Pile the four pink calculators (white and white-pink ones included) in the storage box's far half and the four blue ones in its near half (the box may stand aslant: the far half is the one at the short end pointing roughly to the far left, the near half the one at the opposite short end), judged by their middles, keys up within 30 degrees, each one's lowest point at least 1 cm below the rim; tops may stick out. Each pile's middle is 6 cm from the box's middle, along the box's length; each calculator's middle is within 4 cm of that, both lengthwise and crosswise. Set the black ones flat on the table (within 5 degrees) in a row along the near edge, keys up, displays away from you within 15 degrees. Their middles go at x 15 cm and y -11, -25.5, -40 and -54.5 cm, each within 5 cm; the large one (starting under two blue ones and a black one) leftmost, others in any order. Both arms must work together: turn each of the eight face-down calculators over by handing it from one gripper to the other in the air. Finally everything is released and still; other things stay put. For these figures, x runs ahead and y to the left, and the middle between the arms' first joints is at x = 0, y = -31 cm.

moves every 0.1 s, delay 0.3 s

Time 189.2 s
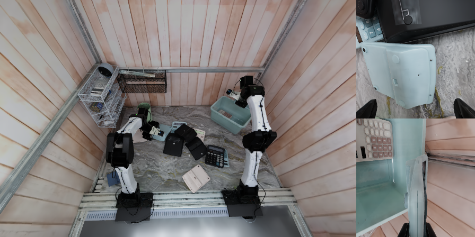C550 R612653414536578552551437559014 L462701380538590520462536415086

R499503500
R499503500
R499503500
R500503500
R499503500
R499503500
R499503500
R499502500
R498511502498500504490 L501506505500497501500
R496520503496500507490 L501512510500494503500
R498531507496501508490 L505519511499493503500
R500542511495502508490 L508527511498494503500
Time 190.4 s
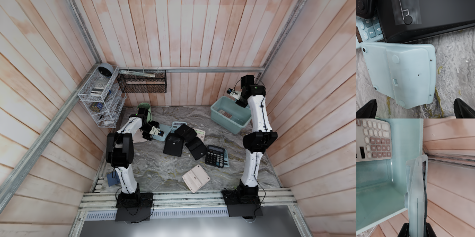C550 R612652414535577553551437558014 L462701380538590520462536415086

R502555514494501506490 L512529507497497503500
R503555517497501504490 L512527504497498502500
R505556517499500502490 L509521503498499501500
R506550516 L507518503
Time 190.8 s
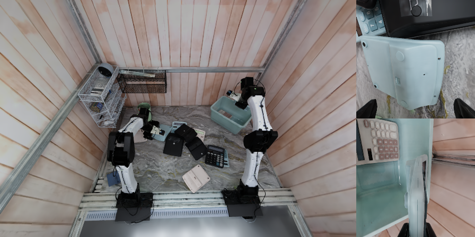C550 R612659414531582549556443560014 L463705383535591523465535413086

R509539512504499501490 L506518502
R512529510506499500490 L507519501
R513519506507499500490 L507519499
R512515503506499499490 L507517499497500501500
